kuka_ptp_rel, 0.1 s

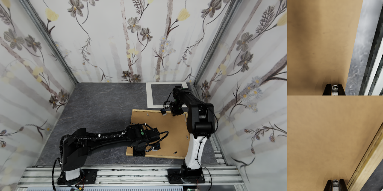R joints 0 119 90 -63 -1 -105, 384 -297 36, -5 2 -100, 97 25 -4, 8. L joints -70 114 86 -65 4 19, 121 -38 55, -5 3 -100, -100 -2 5, 8. Camera -60 -60 803, 64 -1 -77, -1 -100 1

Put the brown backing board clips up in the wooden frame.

R: PTP_REL {A1 -0.04, A2 0.08, A3 0.21, A4 -0.12, A5 0.01, A6 -0.03}
R: GRIP(0.0)
L: PTP_REL {A1 -0.09, A2 0.01, A3 -0.06, A4 0.09, A5 -0.01, A6 -0.09}
L: GRIP(0.0)
